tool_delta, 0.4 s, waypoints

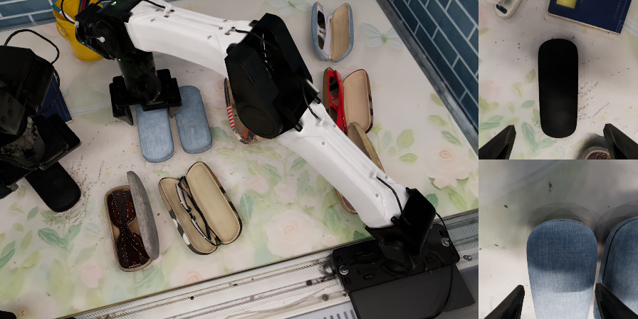R -179 652 489, -4 100 2, 97 4 23, 70. L -339 596 345, -23 94 23, 71 0 70, 88. Camera 694, -1 86 51, 100 1 0

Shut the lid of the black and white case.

R471503434510505495499 L500501500500500501501
